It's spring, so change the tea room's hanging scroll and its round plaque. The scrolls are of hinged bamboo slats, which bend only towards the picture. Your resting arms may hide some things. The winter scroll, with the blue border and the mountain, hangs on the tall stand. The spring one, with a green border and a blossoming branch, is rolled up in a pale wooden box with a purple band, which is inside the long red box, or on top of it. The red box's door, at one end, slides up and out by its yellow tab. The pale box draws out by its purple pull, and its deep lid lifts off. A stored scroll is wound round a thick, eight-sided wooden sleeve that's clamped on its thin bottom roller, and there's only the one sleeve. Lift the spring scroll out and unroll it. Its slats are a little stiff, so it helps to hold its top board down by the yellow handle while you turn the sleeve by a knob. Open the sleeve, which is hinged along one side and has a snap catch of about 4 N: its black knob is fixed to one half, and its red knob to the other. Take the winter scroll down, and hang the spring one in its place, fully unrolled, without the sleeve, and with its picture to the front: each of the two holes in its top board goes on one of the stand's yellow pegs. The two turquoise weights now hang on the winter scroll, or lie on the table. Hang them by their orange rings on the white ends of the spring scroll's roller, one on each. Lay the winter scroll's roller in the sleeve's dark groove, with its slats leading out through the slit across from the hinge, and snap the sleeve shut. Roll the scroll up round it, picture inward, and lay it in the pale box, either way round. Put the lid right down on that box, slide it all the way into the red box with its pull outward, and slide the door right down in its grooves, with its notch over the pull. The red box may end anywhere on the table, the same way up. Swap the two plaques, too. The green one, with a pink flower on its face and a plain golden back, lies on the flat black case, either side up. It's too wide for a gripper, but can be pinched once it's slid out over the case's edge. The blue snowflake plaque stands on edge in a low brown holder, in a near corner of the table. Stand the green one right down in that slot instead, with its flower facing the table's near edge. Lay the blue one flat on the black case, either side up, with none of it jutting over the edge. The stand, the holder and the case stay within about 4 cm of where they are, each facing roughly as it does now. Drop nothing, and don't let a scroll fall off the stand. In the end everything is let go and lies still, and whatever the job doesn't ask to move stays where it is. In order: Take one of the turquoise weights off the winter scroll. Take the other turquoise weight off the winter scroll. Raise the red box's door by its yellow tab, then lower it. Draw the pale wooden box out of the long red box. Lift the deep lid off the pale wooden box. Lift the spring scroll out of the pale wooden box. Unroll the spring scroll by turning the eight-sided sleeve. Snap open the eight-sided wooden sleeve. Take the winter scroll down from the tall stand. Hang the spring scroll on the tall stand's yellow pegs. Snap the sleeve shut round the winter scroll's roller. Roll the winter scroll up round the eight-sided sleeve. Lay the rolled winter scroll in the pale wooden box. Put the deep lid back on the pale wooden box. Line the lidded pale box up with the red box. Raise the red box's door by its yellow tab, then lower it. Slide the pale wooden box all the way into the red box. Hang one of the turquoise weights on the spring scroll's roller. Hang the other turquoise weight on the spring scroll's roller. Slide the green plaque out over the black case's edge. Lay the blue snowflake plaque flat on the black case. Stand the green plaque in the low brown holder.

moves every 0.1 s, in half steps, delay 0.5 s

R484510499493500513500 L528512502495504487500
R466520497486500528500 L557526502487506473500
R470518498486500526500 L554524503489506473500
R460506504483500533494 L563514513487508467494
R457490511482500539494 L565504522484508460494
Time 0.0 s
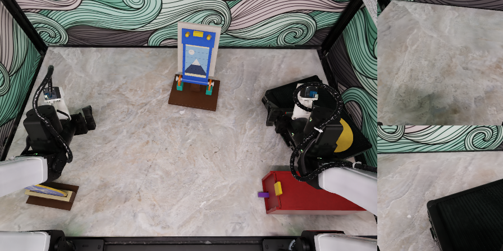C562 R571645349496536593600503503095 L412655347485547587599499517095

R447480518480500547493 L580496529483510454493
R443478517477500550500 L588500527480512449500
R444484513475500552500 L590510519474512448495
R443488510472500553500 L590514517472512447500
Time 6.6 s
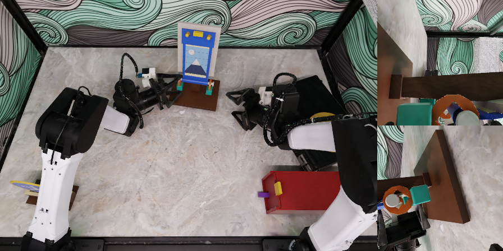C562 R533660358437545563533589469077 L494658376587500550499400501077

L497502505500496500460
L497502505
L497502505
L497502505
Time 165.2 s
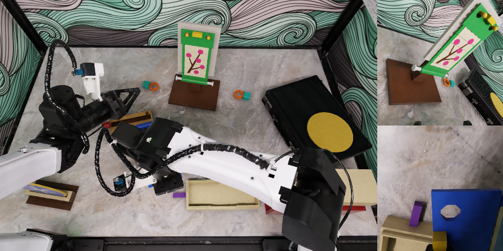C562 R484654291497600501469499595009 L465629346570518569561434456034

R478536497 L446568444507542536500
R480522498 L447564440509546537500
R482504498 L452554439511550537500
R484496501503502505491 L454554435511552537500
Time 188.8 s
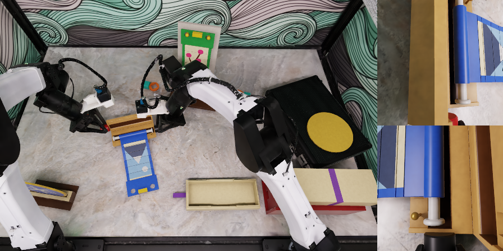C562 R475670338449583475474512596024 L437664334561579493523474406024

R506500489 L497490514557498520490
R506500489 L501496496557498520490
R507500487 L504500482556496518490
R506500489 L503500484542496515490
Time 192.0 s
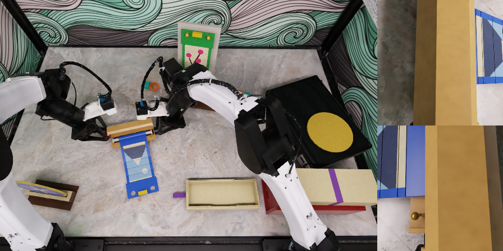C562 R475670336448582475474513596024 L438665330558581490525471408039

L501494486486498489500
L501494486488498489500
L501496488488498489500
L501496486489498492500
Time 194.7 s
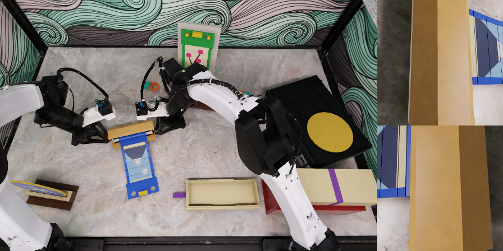C562 R476670336449582475474513596024 L438667327560580502524484404024

L491492533561496521490
L491490533563496519490
L493492525563496519490
L495498513563496519490
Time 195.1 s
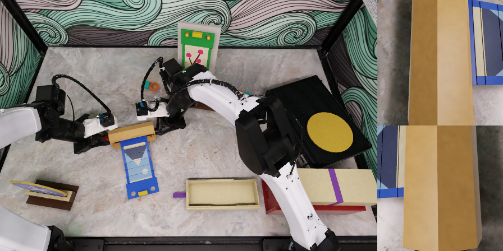C562 R476670336449582476475513596024 L439668327554581522524511404024

L495510505548496516490
L496520501530496510490
L496518501517496508490
L496518499511498508490
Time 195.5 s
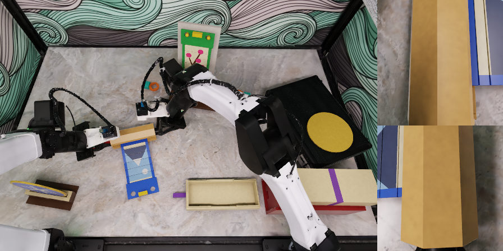C562 R476670336449582475475513596024 L439670327549576542523536409024

L496508499504498509490
L495496497502498511490
L495496497502498511490
L495498497502498511490
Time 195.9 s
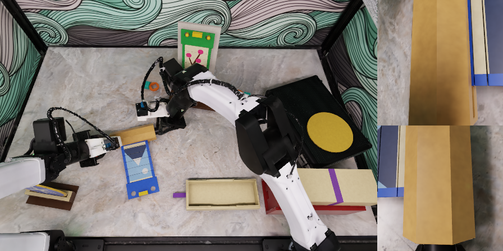C562 R476670336449582476473510596024 L439670327546568556523552418024

L494498501504498511517
L493498505506498511517
L493496505506498509515
R496500507 L494492509509498508500
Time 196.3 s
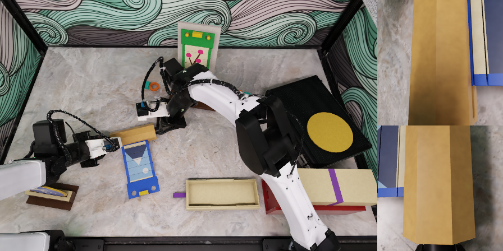C562 R476670336449582475473511596024 L439670326547568556523552418024

R496500507505498503490 L496490509507498506500
R496500507507498504490 L498490508507498504500
R496500507505498503490 L492482478493498496500
R496500507506498501490 L487478446479500494500
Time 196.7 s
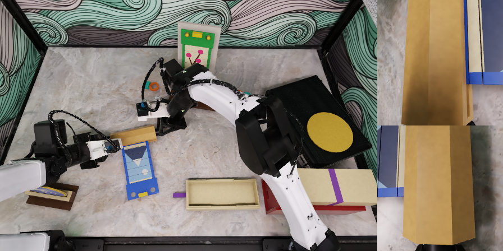C562 R476670335449582474475515596024 L439671325545570555521551417039

R496500507506498501490 L485480434471500490500
R496500507506498501490 L484478450460502486500
R498500508506498501490 L487476467449504481500
R498500508 L487476485443504480500
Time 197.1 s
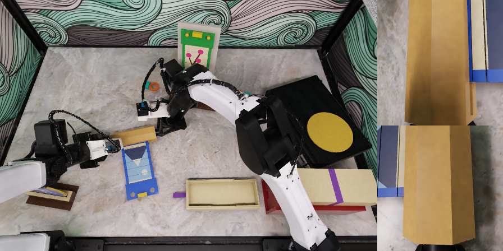C562 R476670335449582474475515596024 L438670325543570557520554418039

R499500506 L493486484437504477500
R499500506 L499500475434504474500
R499500506 L502502472432502473500
R499500506 L503498476434502474500
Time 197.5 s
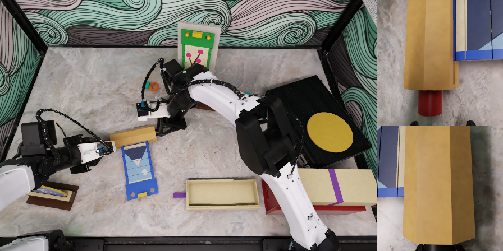C562 R476670335449582474475515596024 L434665321543576549523543413039

R499500506 L508494481436500474500
R499500506 L512496480436500472500
R499500506 L515496477434498472500
R499500504 L517496477434496472500
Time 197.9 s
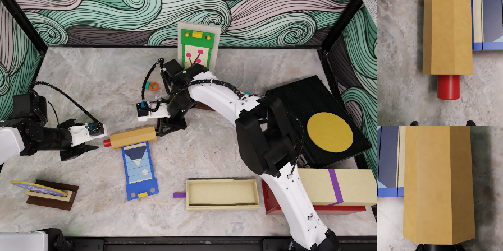C562 R476670335449582474475515596024 L430663324548583528524518405039

R497498504 L519492479432496473500
L521490480432496473500
L523488480430494473500
L521490478438494475500
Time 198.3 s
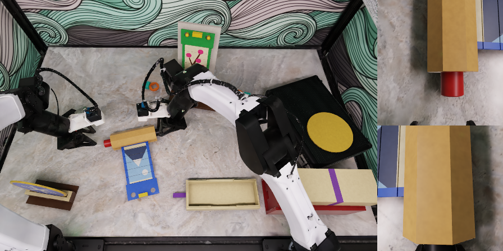C562 R476670335449582474474514596024 L430663326552585508524494403039

L521490478447494479500
L519488479455494480500
L518488483461494484500
L517492487462492484500
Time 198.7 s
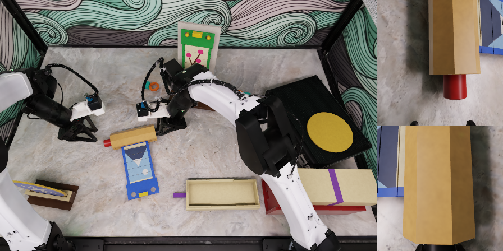C562 R476670336449582475474512596024 L430664329559579485522466409039

L517494489462492484500
L517492487466494485500
L517488485472494486500
L517486479476494489500
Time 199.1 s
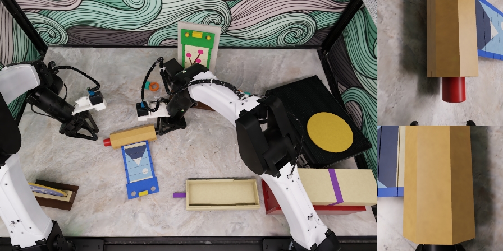C562 R476670336449582476474512596024 L430665330562573473521451415039

L516484481478494489500
L516486483480492490500
L515488485482492490500
L513490484484494490500
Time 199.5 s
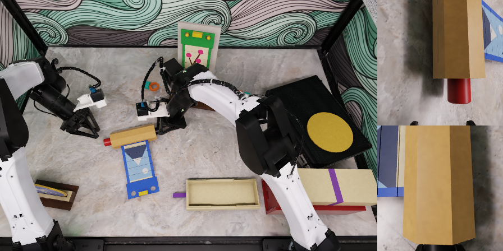C562 R476670336449583476474512596024 L430667331564570468520445419039

L509492488487496493500
L506494491491498496500
L503496496
hold
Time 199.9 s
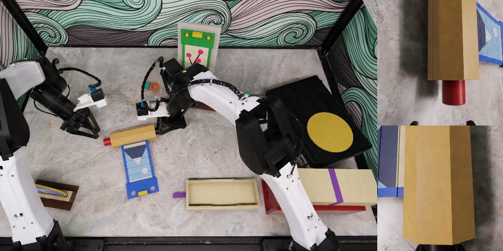C562 R476670336449583476475512596024 L431665331565568466520442421039

hold
hold
hold
R490496518515500505490 L498496498
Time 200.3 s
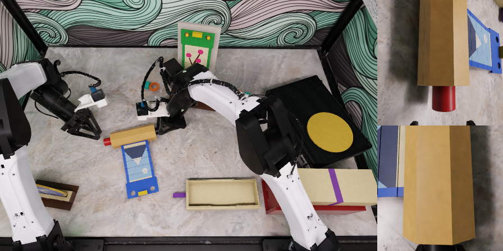C562 R476670336449583476475512596024 L432665329568564464519437425039

R480490535529500510490 L498492498
R480490535529500508490 L498492498
R486486528541500511490 L498492498
R489484522550500513490 L499492496
R494480517560500515490 L499492496
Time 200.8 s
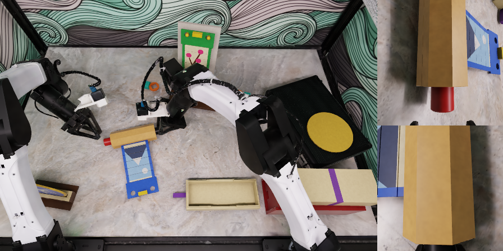C562 R476670336449583476475512596024 L432665329568564464519437425039

R491476523564500516490 L499492494
R491474525566500516490 L499492494
R493472525566500516490 L499492494
R492468527568502518490 L499494494
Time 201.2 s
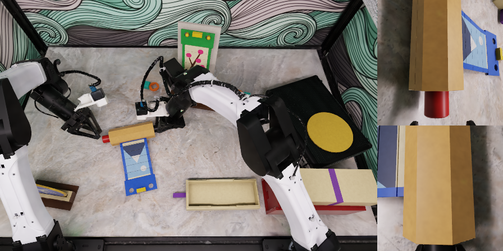C562 R475670338446582484475503597024 L432664330568564464519437425039

R492466529570502519490 L499494494
R492464529572502519490 L499494494
R495462525574502520490 L499494494
R498466520568502518490 L499494494
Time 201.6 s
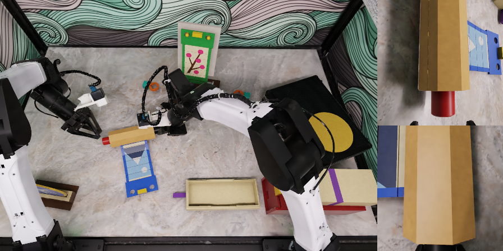C562 R475670337441581503475479594024 L432664330568564464519437425039

R499468516560504517490 L499494494
R501470516548504514490 L499494494
R501472515536504512490 L499494494
R504478511531504509490 L499494494
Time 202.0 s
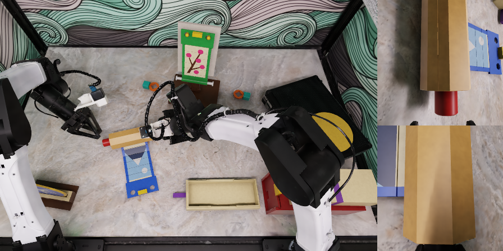C562 R475670336435572525477451584024 L432664330568564464519437425039

R505482505527504508490 L499494494
R507486504523504507490 L499494494
R507486506520504504490 L499494494
R507486506516504503490 L499494496
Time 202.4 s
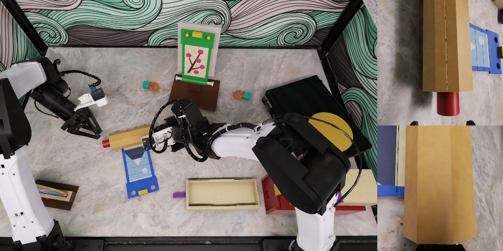C562 R475670336431562537479434573024 L432664330568564464519437425039

R507486506514502503490 L499494496
R507488506512502502490 L501494496
R505488505512502502490 L501496496
R505488505512504502490 L501496496
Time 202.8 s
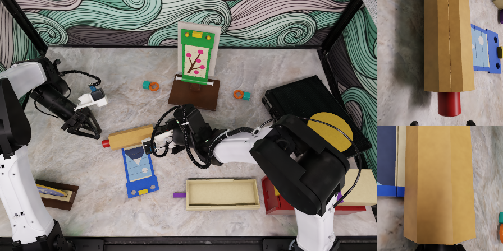C562 R475670336430558541481429568024 L432664330568564464519437425039

R505488505510502502490 L501496496
R503488505506502501490 L501496496
R503488505 L501496496
R502490502 L501496496
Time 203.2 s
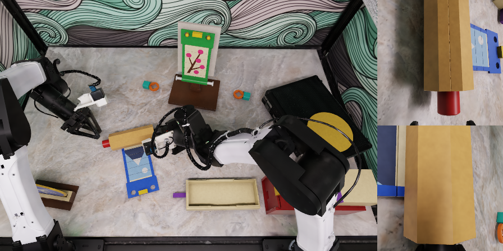C562 R475670336430557542481428567024 L432664330568564464519438424039

R500490502 L501496496
R500490502 L501496496
R500490502 L501496496
R500490502 L501496496
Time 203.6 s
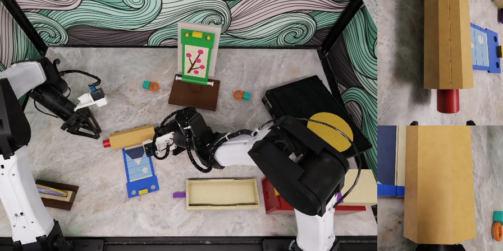C562 R476670336430556544482426565024 L432664330568564464519438424039

R498490502 L501496496
R496492499 L501496496
R496492499 L501496496
R496492501 L501496496
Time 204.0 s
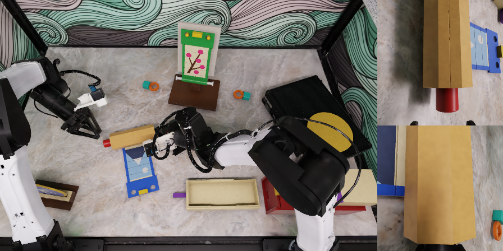C562 R476670336430556545482426565024 L432664330568564464519438424039

R496494501 L501496496
R496494501 L501496496
R496494501 L501496496
R496494501 L501496496
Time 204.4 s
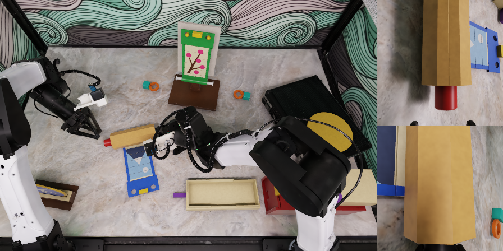C562 R476670336431556545482426565024 L432664330568564464519438424039

R496494501 L501496496
R496494501 L501496494
R496494501 L501496494
R496494501 L501496494
R496494501 L513506486
R496494501 L525516481
R496494501 L532524476
R496494501 L533530487
R496494501 L528536502510498500500
R496494501 L526542514516496499500
R497494505 L525542519519498498500
R498492508 L522542521517500497500
R498492508 L522540523517500497500
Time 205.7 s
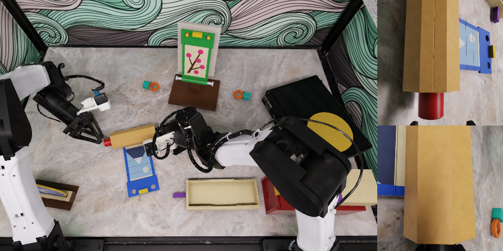C562 R476670336431557545482426565024 L435665324567561458518431430039

R498492508 L522540523517500497500
R498492508 L522540523517500497460
R499494506 L522540523517502495460
R496492507 L523530519513502495483
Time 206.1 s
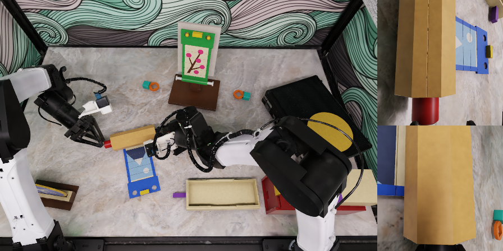C562 R476670336430557544481426565024 L436665323567562459520432430039

R496492507501504504490 L523526517511500494500
R496492507501506504490 L523526517511500494500
R496492507501506504490 L523526517511500494500
R496492507501506504520 L523526517511500494500
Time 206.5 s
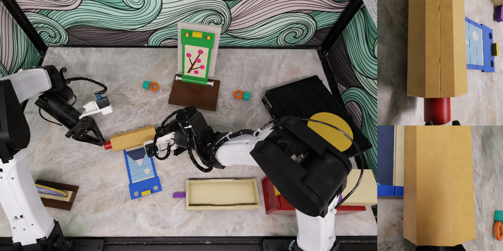C562 R476670335430557543479426564024 L436666323566564461521434428000

R496492507501504504520 L523526517511500494500
R497492505501504504518 L521526517511500494500
R505520487495494493500 L504528527515498497500
R514542474491492486500 L489528532516496499500
R514550472489490483500 L488528530516496501500
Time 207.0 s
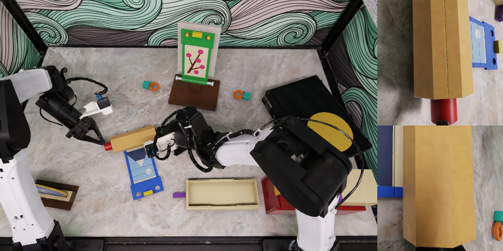C562 R476670335430557543480426564025 L436666323567564461521434428000

R514548472489490483500 L490528530516498501500
R537546452479490481500 L488530538527500506500
R559538435467492481500 L489532545539500510500
R570526429463494482500 L490522539541502511500
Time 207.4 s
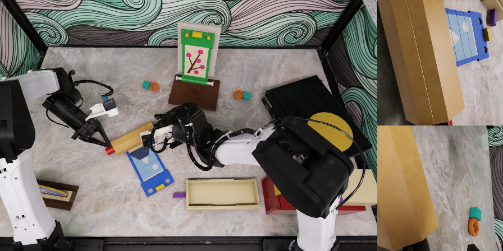C562 R474663340429548551491421561043 L440666321568560458518431430000

R558500455458498485500 L490504527544502513500
R549494480452502484500 L491482525554502515500
R540502494443502480500 L489468524559500519500
R531502498439502479500 L488466528563500521500
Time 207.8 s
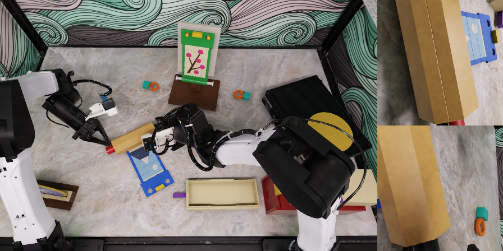C562 R477667335430555545484426566043 L439670325568564464519437425000

R526508493437502479500 L488474528563500523500
R526524485431502477500 L488480526561500523500
R525546479426500472509 L488480528560500525500
R524554474424500472509 L487478532563498523500
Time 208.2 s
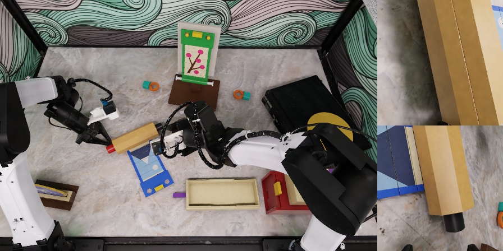C562 R483662331432565533479439577043 L439672326567571478521453414000

R523550470424502472510 L487476534564498524500
R522542466426502472506 L487474534564496524500
R512536480430502473500 L486474538561496523500
R506534493436502476500 L486472540555496522500
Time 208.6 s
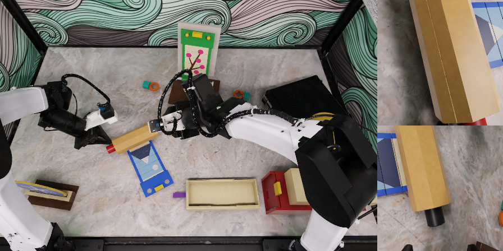C562 R482656336435574517476458588047 L439670326562579498523479405000

R506534499441502477500 L486472540549496520500
R517536487449504479500 L486474536539496516500
R529534471459502481500 L487472532543494517500
R532532464467502483500 L488470530551494519500
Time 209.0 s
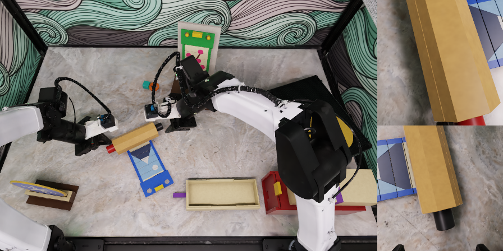C562 R480657337441580496473484595056 L439670325556581518524505403000

R527530471474502486500 L489468524559494521500
R521530480480502490500 L488464530565494520500
R518532483482502490500 L487466532565492520500
R517532487483502492500 L487468532561492519500
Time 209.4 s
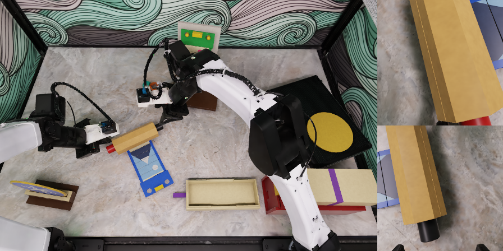C562 R477657342444581484472500596056 L439669327553579531523522405000

R515528489487502493500 L490468530548492516500
R511516494491502496500 L488472526536492512500
R507504495 L489476522529492510500
R503502496 L488478516525492509500
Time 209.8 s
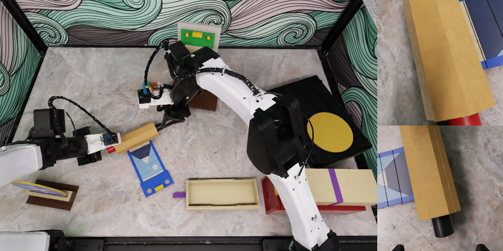C562 R478657339446582480472506596056 L439669325548574548521543412000

L492482511523494509500
L492482511519494508500
L491482512515494507500
L491482512511494506500
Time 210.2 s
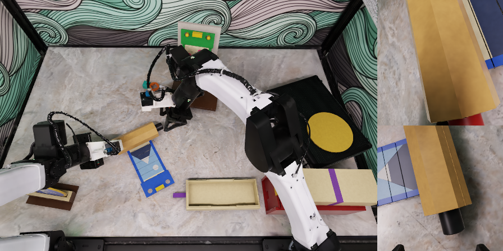C562 R480660338448582475474512596056 L439670325545568558519556420000

L491482512511494506500
L492482511511494506500
L492482511511494504500
L491482512509494504500
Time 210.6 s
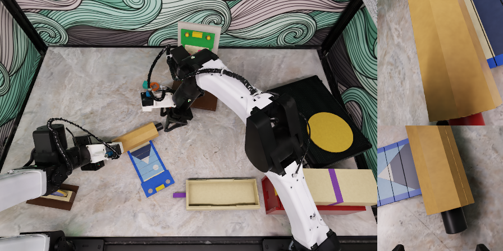C562 R480660338448582475474513596056 L439670325544565562518561423000

L493484513508494502500
L496488511506496501500
L498492508
L499496504
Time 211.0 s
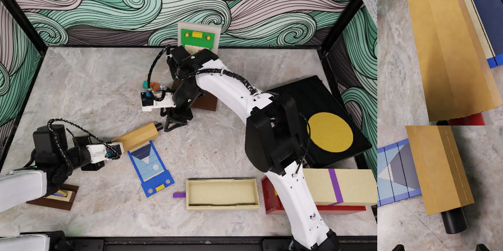C562 R480660338448582475474513596056 L439669325543565563518562423000

L500496502
hold
hold
hold
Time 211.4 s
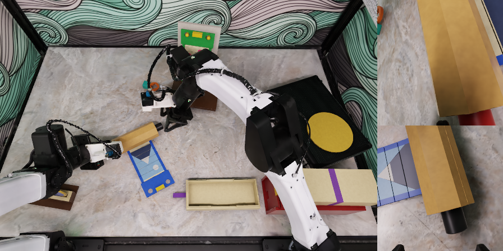C562 R480660338448582475474513596056 L438668326541564565519564426000

hold
R495506505508492502500 L494496470496500499500
R492512511513486505500 L488490442495500497500
R489512514517480506500 L485492425491500496500
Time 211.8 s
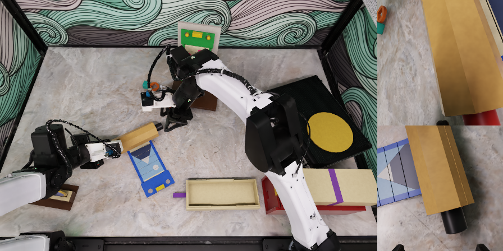C562 R480660338448582475474512596056 L438667326541563566519565426000

R487512514525474509500 L490500443473500490514
R485510515532468511500 L498510463454500484512
R485510511536466514500 L503514476443500480518
R489516506536464512500 L506508483442496476509
R487512501531472509500 L509514475438496473514
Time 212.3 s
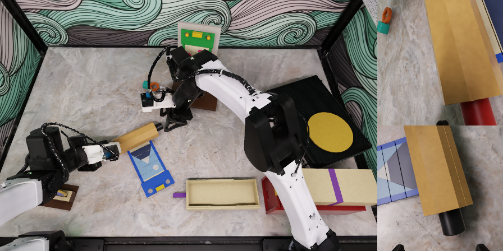C562 R480663339448582475470510595056 L436663322539561569521567429000

R478500506527480508500 L510516470434494472510
R473494504521488506500 L510512470437494470514
R473494502517492506500 L510508470437492470510
R481494502514494503500 L510508470437492470514
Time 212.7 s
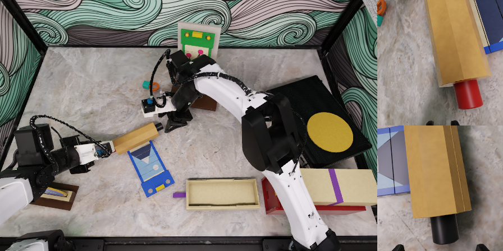C562 R480668339448582476458500591056 L435661321542570558526552418020

R489490504512496501500 L512506470437492470509
R492484507510496500500 L512504470437492470513
R495486505510496500500 L513500468437490468509
R495486503508496500460 L512498470437490468507
